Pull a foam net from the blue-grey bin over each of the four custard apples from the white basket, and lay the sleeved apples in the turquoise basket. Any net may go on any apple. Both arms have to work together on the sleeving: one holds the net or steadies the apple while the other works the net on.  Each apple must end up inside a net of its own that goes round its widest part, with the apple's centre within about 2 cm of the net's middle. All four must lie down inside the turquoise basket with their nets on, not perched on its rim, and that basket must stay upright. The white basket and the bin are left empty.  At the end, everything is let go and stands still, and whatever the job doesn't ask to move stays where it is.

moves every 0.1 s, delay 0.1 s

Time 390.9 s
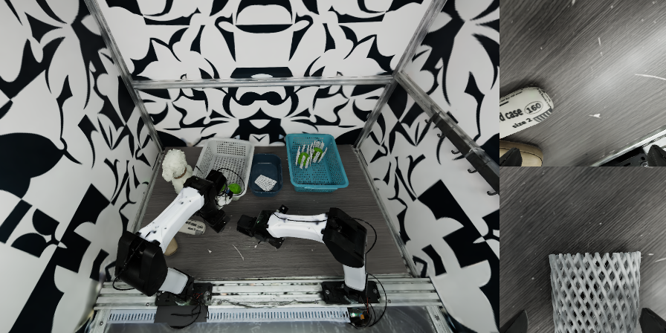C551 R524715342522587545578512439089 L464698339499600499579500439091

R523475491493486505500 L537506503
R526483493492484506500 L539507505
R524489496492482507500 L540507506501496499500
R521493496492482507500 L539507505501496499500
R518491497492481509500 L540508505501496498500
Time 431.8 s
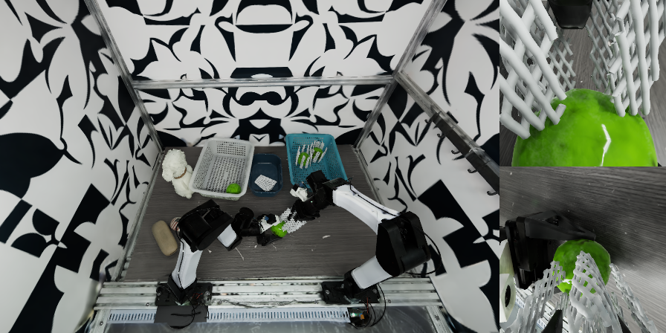C551 R543703346443582492581557511035 L533723343593535513514499401066

R492507498482524498500
R492508497482524498500
R493506497487518499500
R494504498492511499500
R494502498495506499500
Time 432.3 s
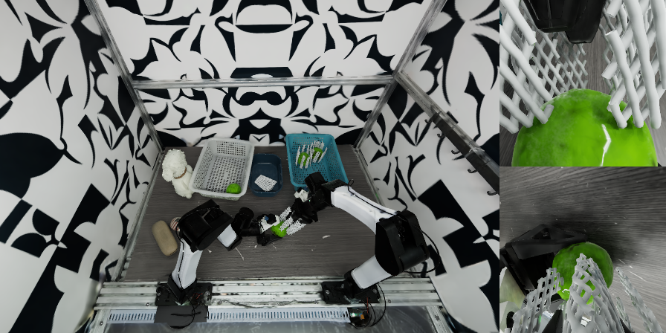C551 R542705346443582492581555481035 L533723343593535513514499401066

R495501498497503500500
R495501498
R495501498
R496501498
R497501499
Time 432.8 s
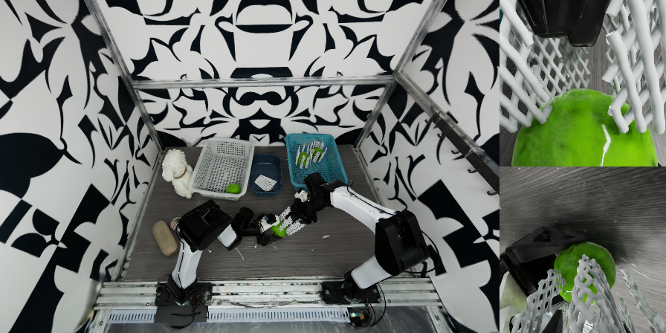C551 R541705346443582492581554478035 L533723343593535513514499401066

R499501499
hold
hold
hold
R499499500500499500506
R498497502500499500506
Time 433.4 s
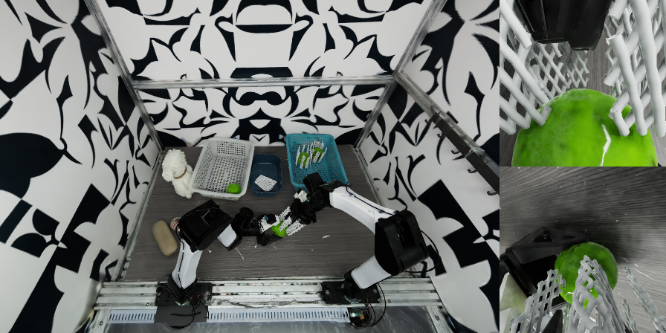C551 R541705346443582491581554478039 L533723343593535513514499401066

R497496503501498500500
R496493504503496500500
R495492505508491501500
R494492505512486502500
R495494505516481503500
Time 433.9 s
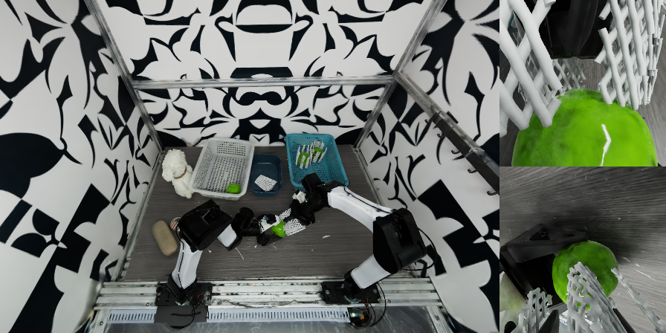C551 R539706345444582489582554483041 L533723343593535513514499401066

R495496505518478503500
R495497504519477503500
R495499502520476503500
R496501501520475503500
R497503499519475502500
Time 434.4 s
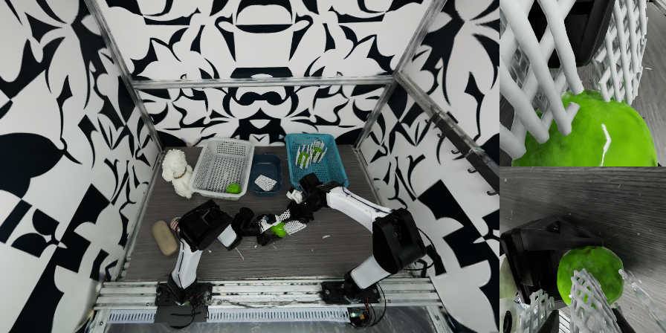C551 R538706346443582491580558514041 L533723343593535513514499401066

R498505497519474502500
R498506495519474502500
R498506495514480501500
R499506495509486500500
R499506495504491499500
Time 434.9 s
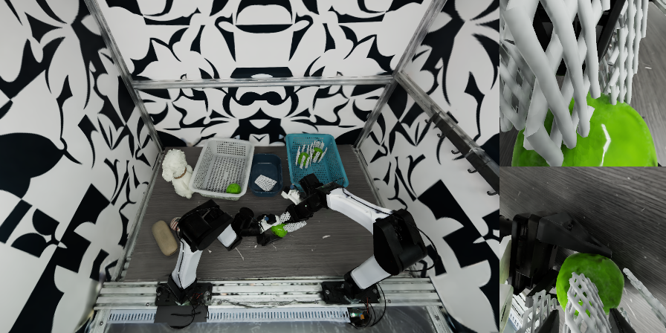C551 R537706346442581493572555542041 L533723343593535513514500401066

R500506494502494499500
R500506494501495499500
R500506494501496499500
R500506494500496499500
R500506494500497498500
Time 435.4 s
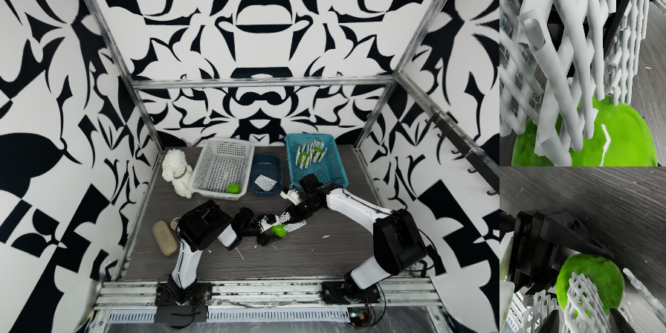C551 R537706346442581493571555545041 L533723343593535513514500401066

R500506494500497498500
R500506494500497499500
R500506494500497499500
R500506495500497498500
R500506494500497498500
R505499496500497498500
R510493497500497498500
R515486497498499498500
R519480499497503498500
R522474502495507499500
R523468505495510500500
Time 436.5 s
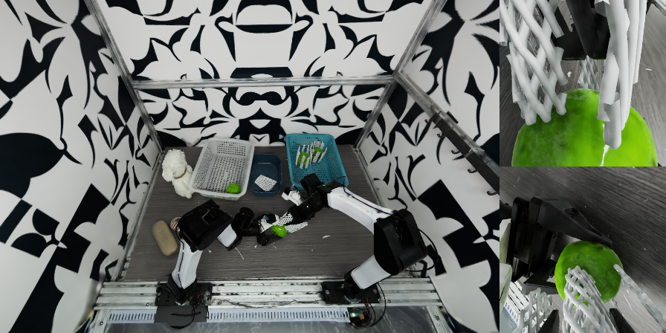C551 R541704345444582489573555540041 L533723343593535513515498401066

R516470505497508501500
R509475502499505501500
R503481500
R502483501501502502500
R501483503503502502500
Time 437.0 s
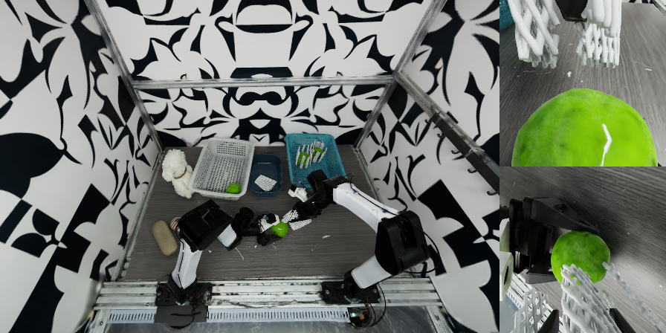C551 R544702345445583488576555535041 L533723343593535513514498401066

R501483505504502503500
R501485504504501503500
R501490504
R500496501
hold
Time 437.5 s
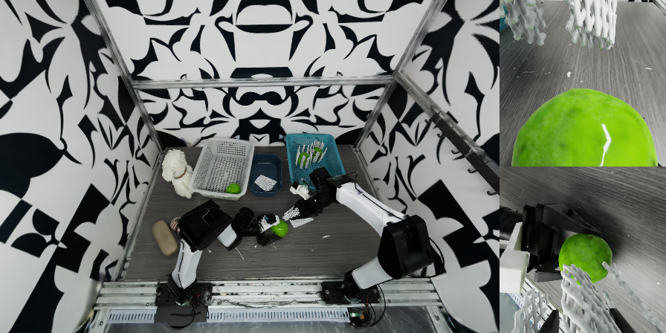C551 R545697346443582492575556535041 L533723343593535513514499401066

hold
hold
hold
hold
hold
L500500500500499500526
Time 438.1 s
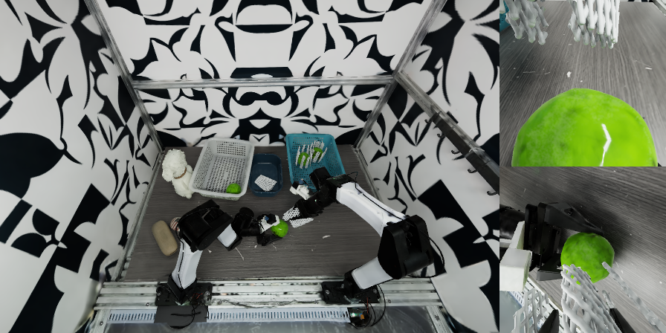C551 R544697346443582491575556535041 L533724343593536513514499401070

L500500500500500500526
L501498501501500499517
L503491502503501497500
L504489502504501496500
L504489502504501496500
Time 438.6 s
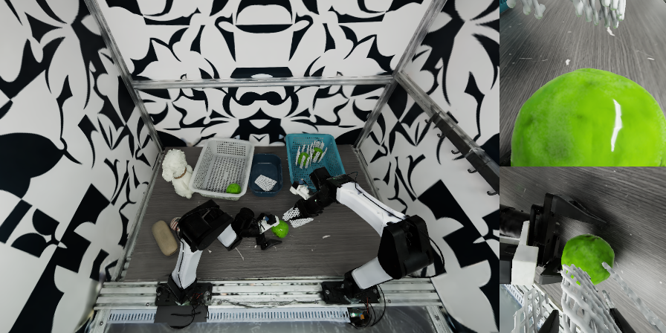C551 R544697346443582491575556535041 L532726342591539512515496401090

L495486501504501496500
L486485499503501497500
L473481496502500497500
L465474496502500496500
L473476498502501496500
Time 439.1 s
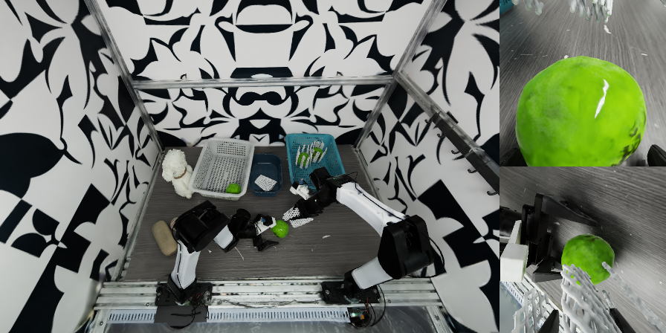C551 R544697346443582491575556535041 L526723341591538514517497401090

R495500500503506503500 L477475497495500495500
R490499500506512507500 L478476495487498494500
R486496501509517510500 L479475495480495493500
R481492505511520512500 L485475496476493491500
R477490510512521513500 L491478496474493491500
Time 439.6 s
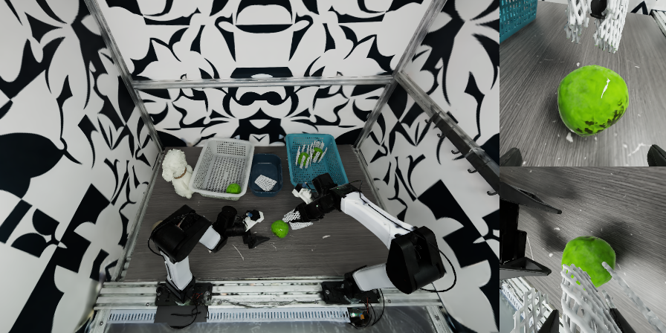C551 R542698343436577506575560530041 L517713342593532517523483404090

R477491513512523513500 L491481496472492491500
R479490516513525513500 L490480498471491491500
R481489518513526513500 L490479499471490491500
R482486519514527514500 L491479499471490491500
R482485521515527515500 L491479499471491491500
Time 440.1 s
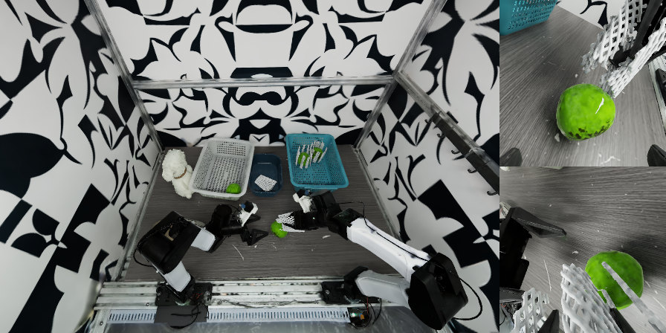C551 R536698341431567527572566521041 L515707342594529519530455416090

R483484521515528515500 L490480500471490491500
R484482522515528516500 L490481500471490491500
R485480522516529516500 L490482499471490491500
R486478522517530517500 L490482500471490491500
R488476521517531518500 L489482500471489491500
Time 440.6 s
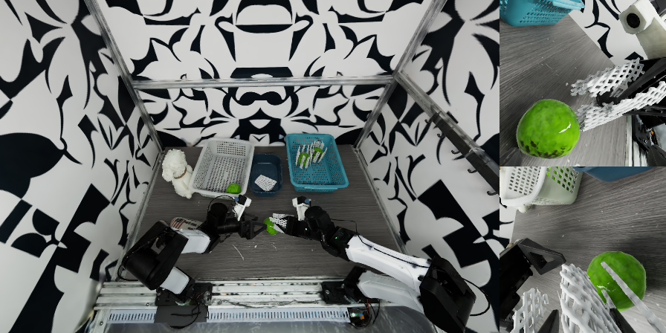C551 R528699341433553551568572515041 L512699342594525522533429438090

R490476521517531518500 L489482501471489492500
R491477521516532519500 L489483501471489492500
R493476520517532519500 L488484503471488492500
R494475518517532520500 L489484504471487492500
R496474516517531521500 L489483505471487492500
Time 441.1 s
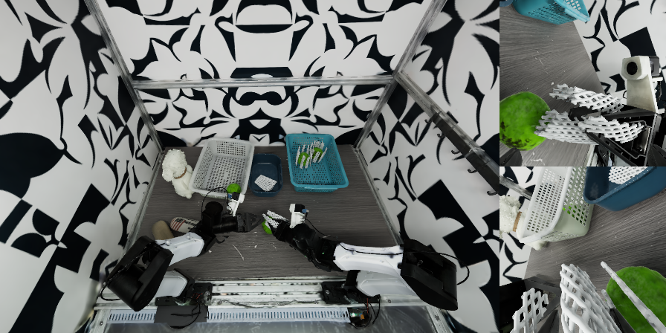C551 R520698343445534577562578510041 L509692341594523526530409471090

R502474514513525519500 L489481506472487492500
R506475513509519516500 L489480507472487492500
R508475511507514513500 L490478508474487492500
R505483507504510509500 L491479508477489493500
R503488505503507507500 L492482507480490494500
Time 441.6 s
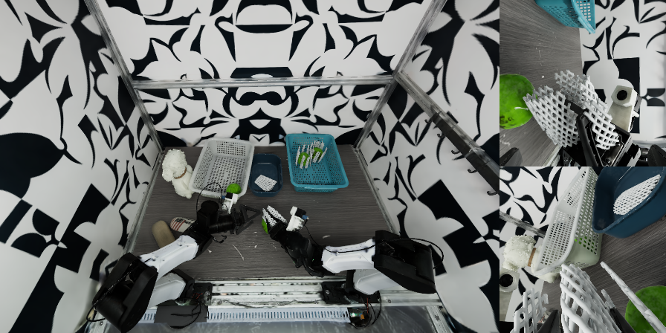C551 R521694345454521586555583509041 L507687341592524530525403501090

R502491503502505505500 L494487507486492496500
R501493503502504504500 L494487506488493496500
R500495502501503503500 L494485506489493496500
R499497501 L494481506489492495500
R499498501 L493478507490492494500
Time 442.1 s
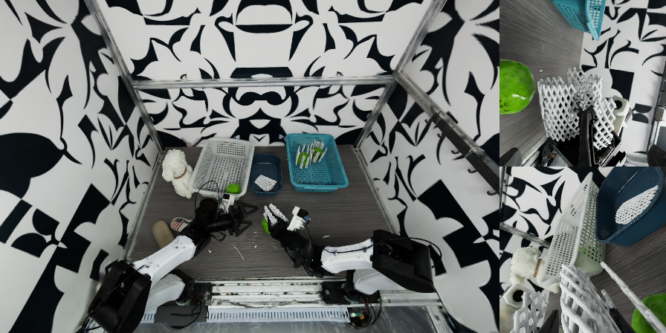C551 R522692346458517589552585508041 L505685342591526533520404521090

L494481507492493495500
L495485506495495497500
L497488505498496498500
L497488505500497498500
L497487505501498498500
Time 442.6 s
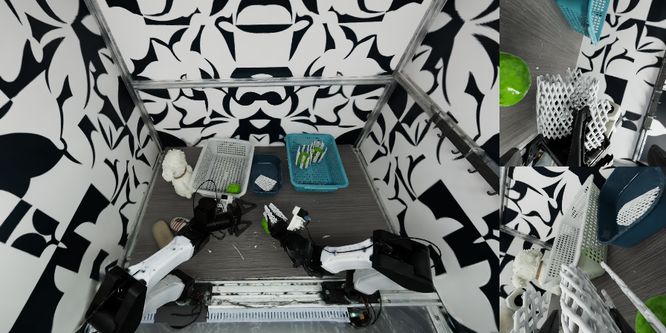C551 R521691346458517589551586508041 L505684342590527534518406528090

L497486505502498498500
L498487504502498498500
L499492502
L499497501
L500500501
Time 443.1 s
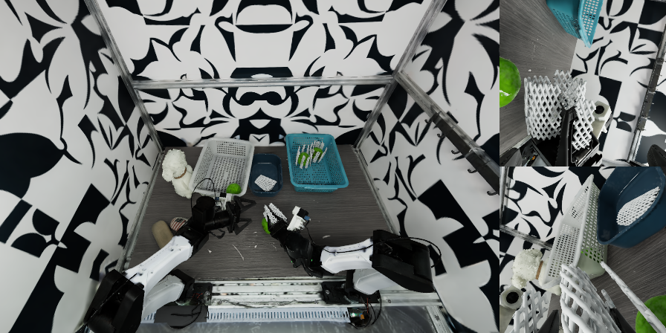C551 R521691346458517589551586508041 L504681343590524536515405527090

hold
L507502504501500501460
L513503506502501501460
L519504509503501501462
L522504508505502501482
